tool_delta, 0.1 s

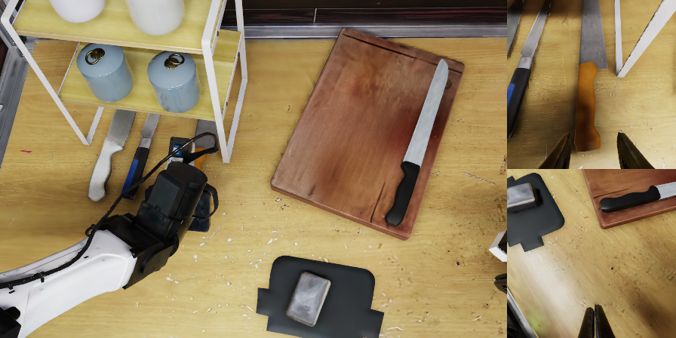R 331 728 172, -46 81 36, 63 2 77, 0. L -141 786 351, 8 71 70, 99 1 -12, 41. Camera 855, -3 90 44, 100 4 0

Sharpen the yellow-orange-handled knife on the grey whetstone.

R500500500500500500500 L493489500499499501501
